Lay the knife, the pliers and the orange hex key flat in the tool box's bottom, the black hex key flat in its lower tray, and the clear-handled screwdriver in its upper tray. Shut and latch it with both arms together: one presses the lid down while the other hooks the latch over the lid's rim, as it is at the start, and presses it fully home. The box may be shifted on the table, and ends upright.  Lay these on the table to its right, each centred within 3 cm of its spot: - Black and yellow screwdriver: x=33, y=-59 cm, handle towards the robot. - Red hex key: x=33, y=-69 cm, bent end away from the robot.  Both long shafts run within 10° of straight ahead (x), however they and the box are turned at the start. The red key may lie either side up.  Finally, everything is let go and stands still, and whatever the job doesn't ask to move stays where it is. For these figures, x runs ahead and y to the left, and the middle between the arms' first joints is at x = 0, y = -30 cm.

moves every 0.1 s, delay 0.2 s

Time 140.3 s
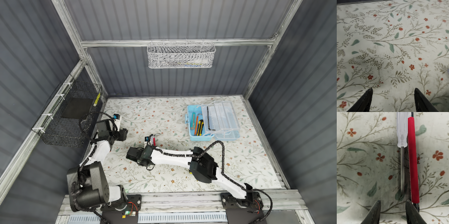C551 R468718339494588548599501511032 L426694371510569572599499488056

R505496519
R504495522
R503496524
R500496520
R498499512499497499500
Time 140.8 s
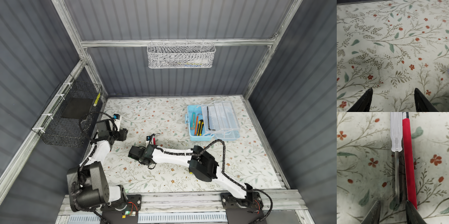C551 R470719342496587549600500509032 L426694371510569572599499488056

R498502508499497499500
R499504507498497498500
R501504509498497498500
R501503511498498499500
R502503512498498499500
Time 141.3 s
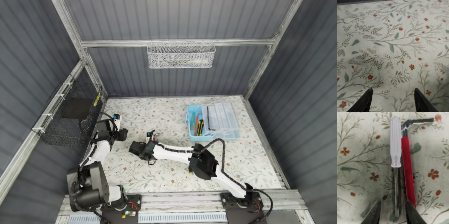C551 R470718347495587550600501510032 L426694371510569572599499488056

R501503509498498499500
R500503505498497499524
R500503502497497499524
R500503501497498499513
R500503501497498499500
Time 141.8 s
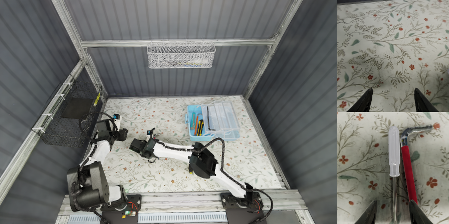C551 R470718350495586550600500510049 L426694371510569572599499488056

R500504501497498499500
R501504500497498499500
R501503500
R500502499
hold
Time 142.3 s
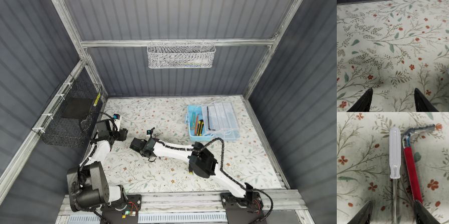C551 R470718351495587549599500511055 L426694371510569572599499488056

hold
hold
hold
hold
R500500505501500500485
R500500510501500500485
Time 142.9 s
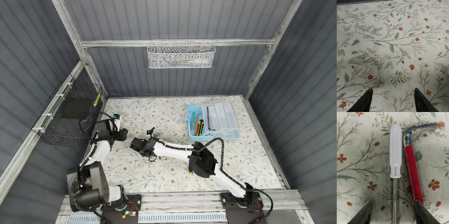C551 R470719350495588547599500512055 L426694371510569572599499488056

R500500515501500500476
R500500518500501500483
R500500512500500500491
R501500505
R501500504
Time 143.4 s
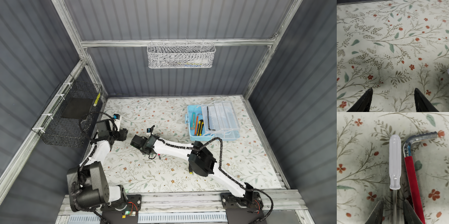C551 R470719356494587548599500511025 L426694371510569572599499488056

R500500508
R498500511
R499500512
R501500511
R501500509
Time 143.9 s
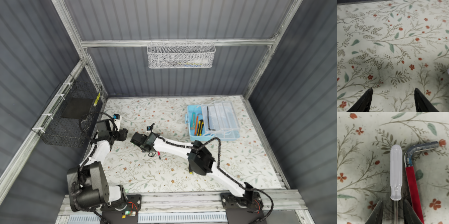C551 R469719359494587548599500512025 L426694371510569572599499488056

R500500508
R499500508
R501501506
R501500504
R501500501
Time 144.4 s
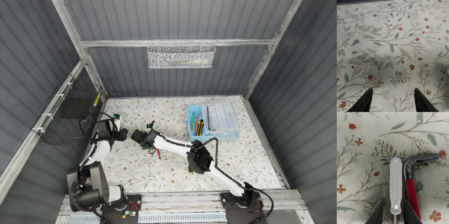C551 R469719362494587548599500512025 L426694371510569572599499488056

hold
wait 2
R500501501
R500501501
R500502501500500500475
R500501501500501500475
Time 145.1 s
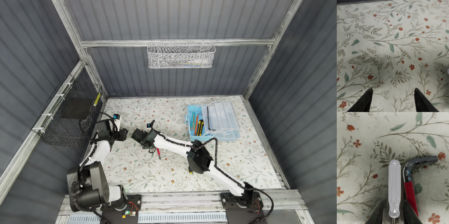C551 R469719363495588548599500512025 L426694371510569572599499488056

R500501501500501500485
R500501501500501500486
R501501500500501500485
R501486496
R502471492
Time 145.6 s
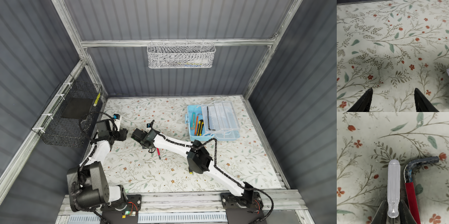C551 R469719363495588548599500512015 L426694371510569572599499488056

R513457495
R526450500
R537450504
R538445511502502504490
R536445517504502506490
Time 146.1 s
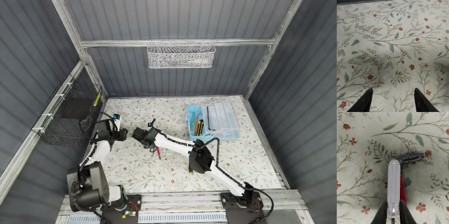C551 R474714361499589545599495512015 L426694371510569572599499488056

R523458514504500506490
R522465511504499505490
R523467510503499505490
R530464510503499504490
R520463508504498506490
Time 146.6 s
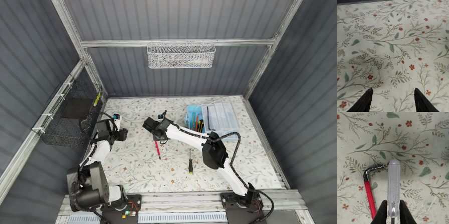C551 R490703367501589545600495508015 L426694371510569572599499488056

R524460512504499506490
R526462512504499506490
R531463511503499505490
R524467509503499504490
R524466510504499504490
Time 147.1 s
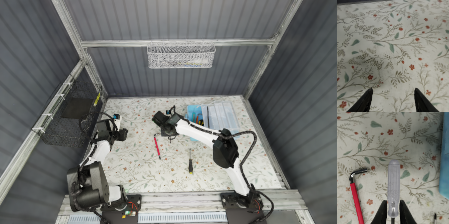C551 R502696371500589545600496507015 L426694371510569572599499488056

R527467508503498504490
R534467508503498503490
R526468507503498504490
R529469509504499504490
R531473508503498503490
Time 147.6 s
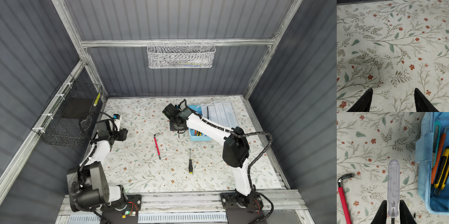C551 R513689375500589545600497505015 L426694371510569572599499488056

R536474508503498503490
R527475508503498503490
R528475508504498504490
R529477508504498503490
R535478509504498503490
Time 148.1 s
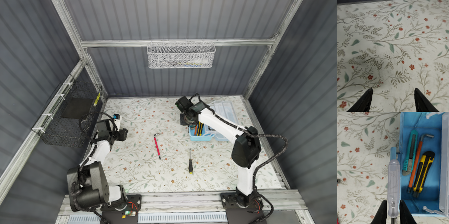C551 R529684381501589545600498502015 L426694371510569572599499488056

R526478509504498504490
R528480510505498504490
R528482510505497503490
R534483511505497503490
R525481509505497503490
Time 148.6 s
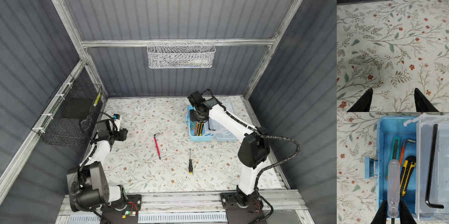C551 R542682385502590544600498501015 L426694371510569572599499488056

R527482510506498504490
R527483511506497504490
R532484512506497503490
R525483511506497503490
R526483511506497503490
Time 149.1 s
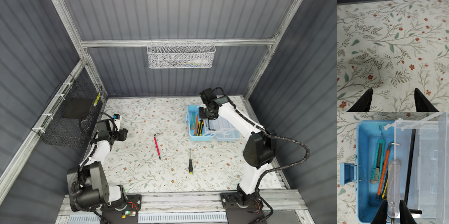C551 R555682389502590543600498500015 L426694371510569572599499488056

R527483511506497503490
R530483513506497503490
R525483511507498502490
R521483511507497502490
R515483511507496502490
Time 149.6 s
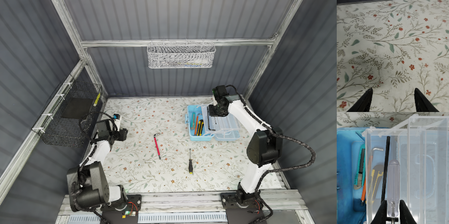C551 R572682394502591542600499497015 L426694371510569572599499488056

R512483511507496502490
R511483511507497502490
R510483512507498502490
R506483512507498502490
R504484511507498502490
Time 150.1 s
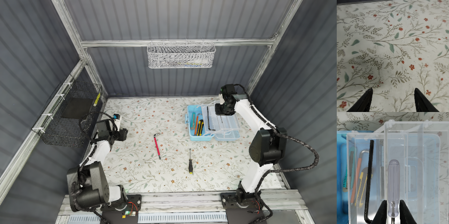C551 R579682395501590543600499498015 L426694371510569572599499488056

R504487510506498502490
R505489510506498501490
R505489511506498501490
R502488511506498501490
R500489510506498501490
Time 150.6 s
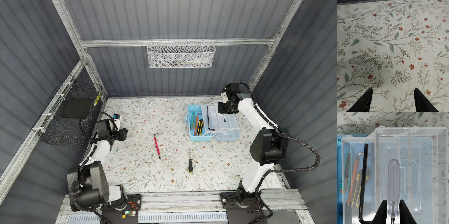C551 R582681396501590544600500498015 L426694371510569572599499488056

R498489509506498502490
R497490509505498502490
R497490508505498502490
R497490508505499501490
R497491507505499501490
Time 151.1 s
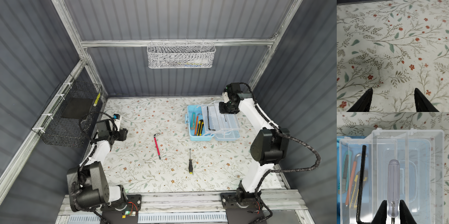C551 R583680397501590544600500499015 L426694371510569572599499488056

R498492505504499501490
R499493503503499501490
R499494501
R500495500
R501496500
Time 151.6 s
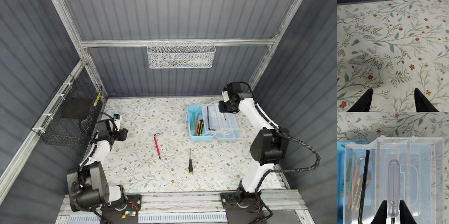C551 R582679399499588547600501500015 L426694371510569572599499488056

R501496500
R501496499
R500496499
R500497499
R500497499
R500497499
R500497499
R500498499
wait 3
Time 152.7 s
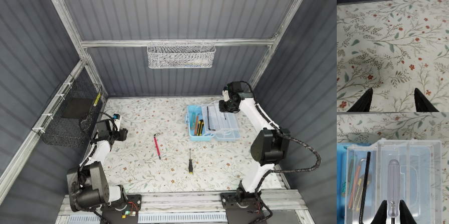C551 R582678399499588548600501500015 L426694371510569572599499488056

hold
R500510500
R500518500
R500518500
R500523499
R501521501500501499490
R501523500
R500518500
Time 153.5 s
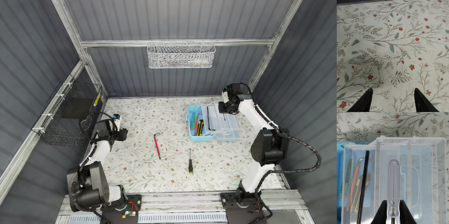C551 R582681399499588548600501500015 L426694371510569572599499488056

R500515501
R500514501
R500517500
R500518499
R500518499
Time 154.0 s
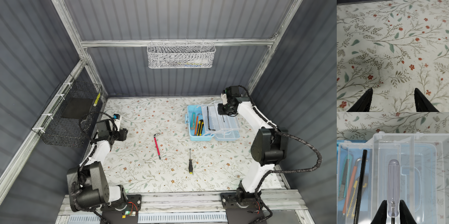C551 R582685399499587549600501500015 L426694371510569572599499488056

R500517499
R500516498
R500513498
R500512498
R501512498
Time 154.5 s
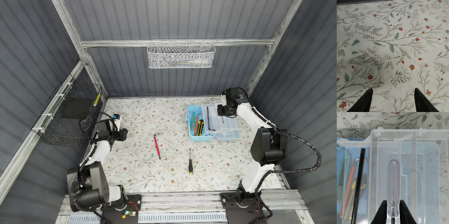C551 R582687400499587550600501500015 L426694371510569572599499488056

R501512497
R501511497
R501508499
R501505500
R501503501
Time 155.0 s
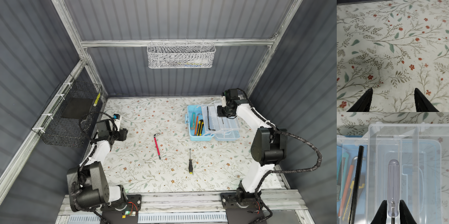C551 R582689399499587549600501500015 L426694371510569572599499488056

R501504500
R501504500
R500504500
R500504500
R500504500
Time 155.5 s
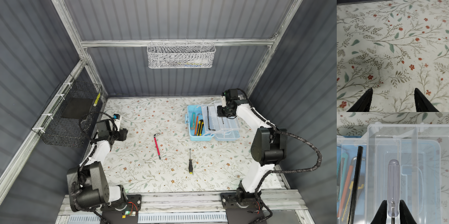C551 R582689399499587549600501500015 L426694371510569572599499488056

R500503499
R500502500
R500502499
R500502499
R499502499
R500502499
R500502499
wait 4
R500502499499500500514 L515501504501506499505
R500502499499500500510 L529502509502513498505
R500501499499500500508 L530502510502513498500
L537503513502517497500
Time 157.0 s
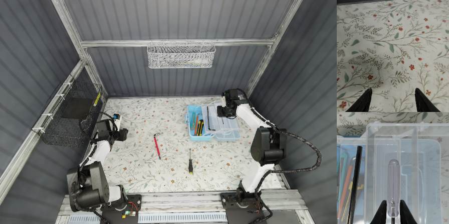C551 R582690399499587549600501500021 L427694371511568572599499486060

L540502515503519497500
L536500515504517497500
R500484499 L538499515505519496500
R500470499 L541499515505520496500
R500466500 L536499514505518497500
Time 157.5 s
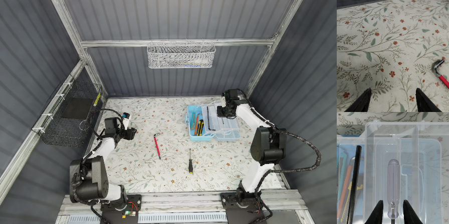C551 R583690399500588548600501500025 L440696375527567569595495468061

R497458495 L537499513505518497500
R495458486 L537500512505518496500
R494456482 L538500513504518496500
R488458472 L540500512504519496500
R483461464505500499500 L540500512504520496500
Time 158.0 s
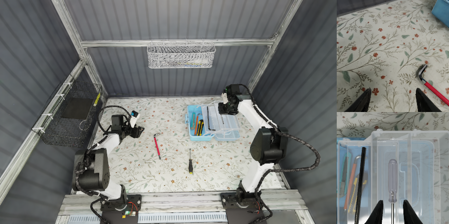C551 R583682397500590544600501499025 L455697380545563563585493447061

R482468458505500499500 L539500511505519496500
R485489461504500499500 L539502510504519496505
R489508467504501499500 L539502508504519496505
R490520472504502499500 L539502509504519496500
R492509487506501500500 L529502506503515497500
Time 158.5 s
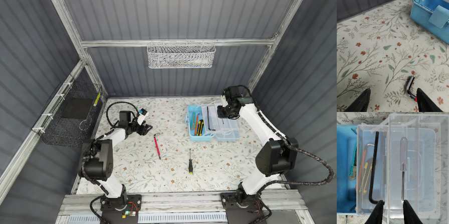C551 R577677383500590544600500500025 L467697384558559556573492432064

R494491501509501501500 L533503506503517496500
R497480510511501501500 L539503507503520496500
R498479508510501501500 L537505506502518496500
R498481506509500501500 L541507503501520496500
R498482504508500501500 L542508501500521496500
